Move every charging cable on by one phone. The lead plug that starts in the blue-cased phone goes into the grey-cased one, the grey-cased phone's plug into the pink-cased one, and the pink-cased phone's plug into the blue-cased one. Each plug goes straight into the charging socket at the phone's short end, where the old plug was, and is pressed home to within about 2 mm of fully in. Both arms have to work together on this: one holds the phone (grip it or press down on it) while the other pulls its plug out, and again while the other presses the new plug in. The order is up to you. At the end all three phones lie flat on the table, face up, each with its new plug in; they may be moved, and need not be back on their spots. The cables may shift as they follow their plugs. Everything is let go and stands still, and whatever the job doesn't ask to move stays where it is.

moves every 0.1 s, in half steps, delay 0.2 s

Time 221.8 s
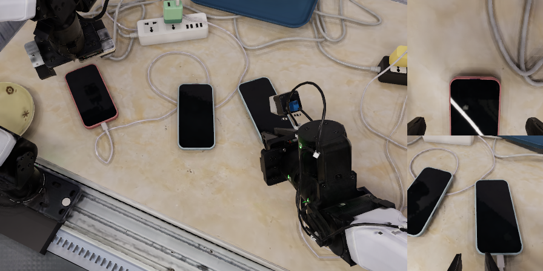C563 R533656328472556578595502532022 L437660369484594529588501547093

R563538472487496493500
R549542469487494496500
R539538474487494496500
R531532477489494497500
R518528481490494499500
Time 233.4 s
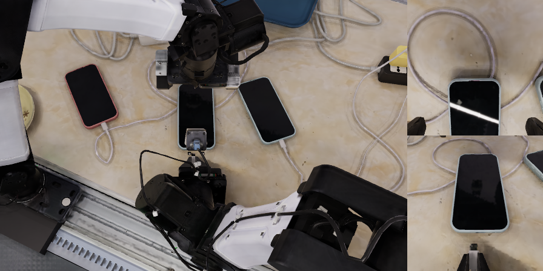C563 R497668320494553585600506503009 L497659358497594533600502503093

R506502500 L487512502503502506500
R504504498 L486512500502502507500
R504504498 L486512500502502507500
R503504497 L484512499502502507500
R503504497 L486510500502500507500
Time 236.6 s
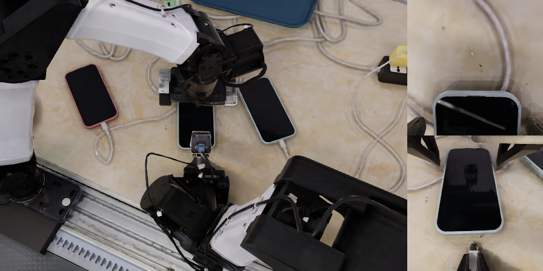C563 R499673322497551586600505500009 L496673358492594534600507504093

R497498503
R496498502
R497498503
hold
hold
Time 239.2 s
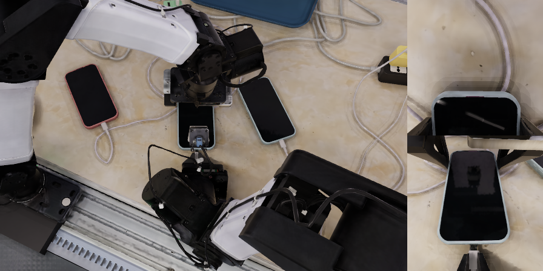C563 R498673324495552586600505503009 L496673358492594534600507504075

R499496504
R499496504
R499498504
R499498504
R499498504
R499498504
R497498503
R497498503
R499498501
R499498501
R497494509503500506493 L498504490496502502490
R498490514504502507493 L495510482490502502490
R496486518504502507493 L492512479489502503490
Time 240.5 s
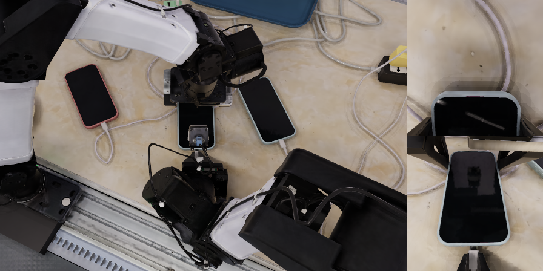C563 R498673325495551586600505503009 L496673358492594534600507504075

R496484524504502507493 L492514476486502503490
R495484526504502507493 L492514476486502503490
R496484524506502506493 L492514476486502503490
R498484523506502506493 L494514472486502503490
R498484520506504506493 L495514470484502502490
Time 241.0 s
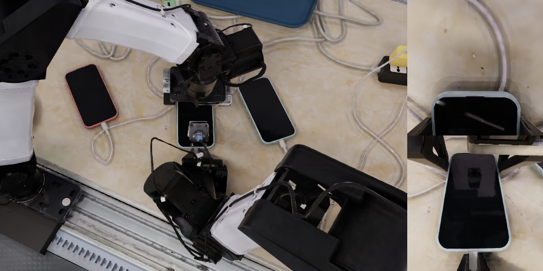C563 R497673327494552586600506503009 L496673359492593535600508504075

R499484516506504506493 L496516469484502502490
R499484516506504506493 L496516466484502502490
R500488511504504504493 L498512473487502502490
R502490507 L498510479489502500490
R503494503503502503493 L501506484492502500490
R504496498501502501493 L503504489496500499490
R506500494 L504500493
R504500493 L506500494497500497490
R506500494 L504500493
R506500494 L504500493
R506500494 L504500493
R506500494 L504500493
R506500494 L504500493
R506500494 L504500493
R506500494 L503500494
R506500494 L504500496
R504500496 L504498496
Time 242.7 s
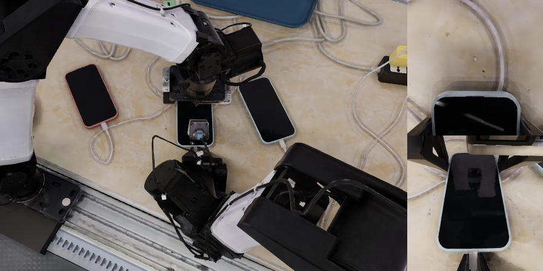C563 R497673327494551586600507503009 L496673359491593536600508504075

R506500497 L504498496
R506500497 L504498498
R504500498 L504498498
R504500498 L504498498
L503498500
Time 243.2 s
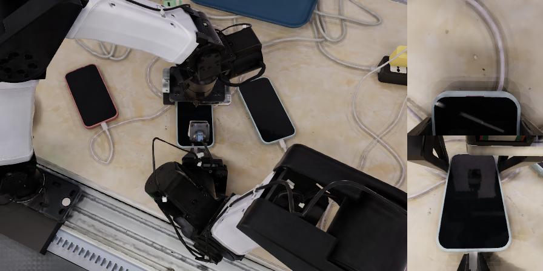C563 R497673327494551586600507503009 L496673359491593535600508504075

L503498500
hold
L503498500
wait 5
R501500499499500499515 L500492500500500500520
R500500500499500499515 L500488500500500500520
R500480497497498497512 L496462504503500503514
R496460490497494494500 L496436518510500504500
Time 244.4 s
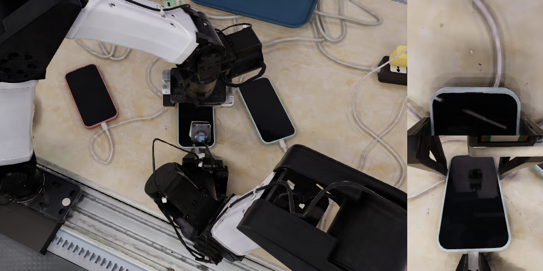C563 R498673327495550586600509500022 L497674356494595530600506503093

R493444490493492493500 L496410530516498504500
R491442492484492490500 L497396535518498504500
R490434490471492487500 L490400534519498507500
R490422488461490483500 L481408532517498511500
R494416478453488480500 L460398534517498514500
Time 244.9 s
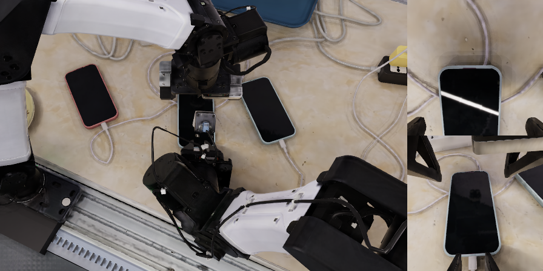C563 R499662327496552586600510499022 L499662355497596527600502503093

R499422466447486477500 L444380538519498512500
R506460459451486476500 L435382540517498511500
R512494459457486476500 L436398544517498511500
R513516460466486478500 L439426544517498514500
R506512467471488484500 L446448540516498515500
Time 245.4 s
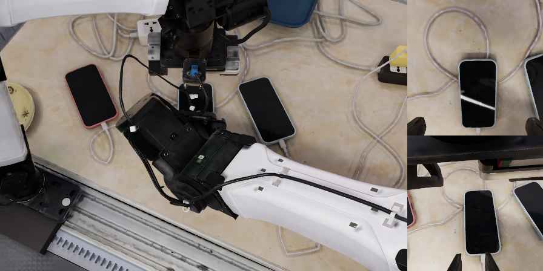C563 R497641327498567574600506497022 L494640355499596528600500503093

R495500479480488492500 L454458539516500515500
R488494486486490495500 L467462540517498511500
R488498489489490497500 L471462542520498508500
R487500490491490497500 L474464542520498508500
R486502492493490499500 L473464543520498508500
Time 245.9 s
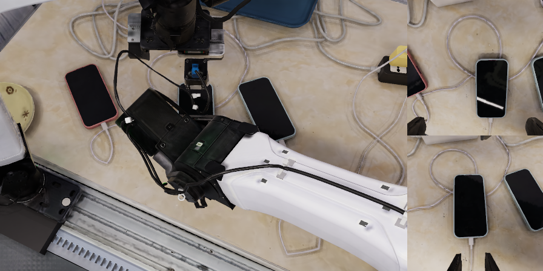C563 R499641324502574568600499498022 L489635355496596526600504502093

R484500493493490499500 L474464544520498508500
R483500495493490499500 L474464544521498507500
R484500496494490500500 L476464543521498507500
R489504497496492499500 L478466543521498507500
R494508497497494497500 L481472543521496507500
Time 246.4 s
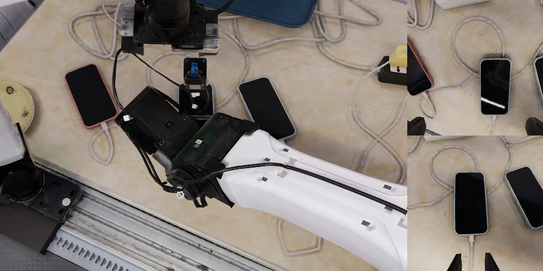C563 R498641324501575566600500499022 L487632355495596526600504502093

R496506499 L483478544520496508500
R499504499 L484480543520496508500
R499504499 L484480543521496507500
L486482544520496505500
L485484541520498508500
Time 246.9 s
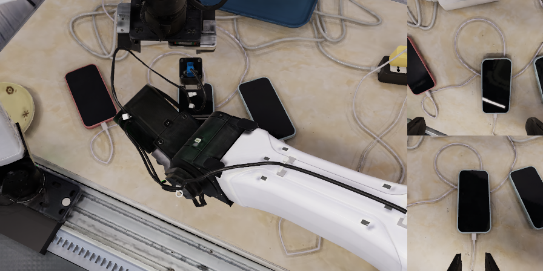C563 R498641323499576565600500502022 L486630356496596526600504502093

L488486536519498507500
L492490526516500507500
L493496519511500505500
L495498514509500505500
L497498509
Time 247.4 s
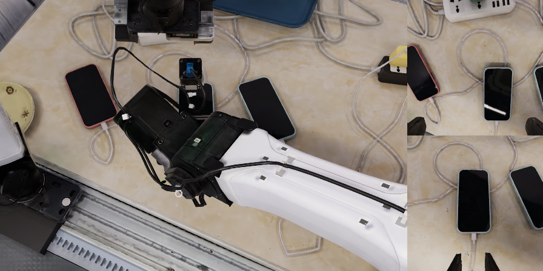C563 R498642323499576565600499502022 L485629359494595532600505503093

L500500506
hold
L503502500
L503504500
L503504500
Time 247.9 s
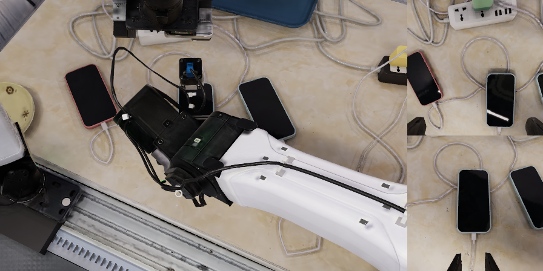C563 R498642323499576565600499502022 L484628361492593535600507503093

L501504499
L503504497
L503504497
L501504499
L501504499
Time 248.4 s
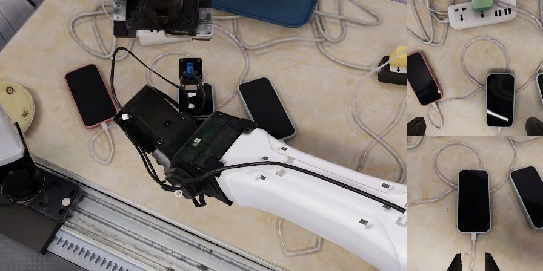C563 R498642323499576565600499502022 L484628361492593535600507503093

L501504499
hold
hold
hold
hold
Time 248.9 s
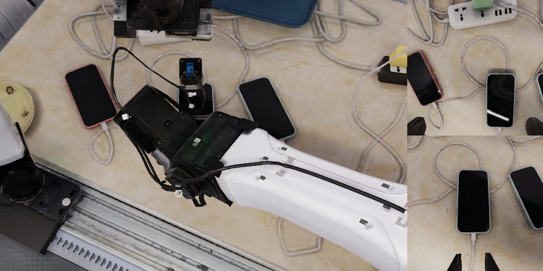C563 R498642323499576565600499502022 L484628361492593535600507503093

done
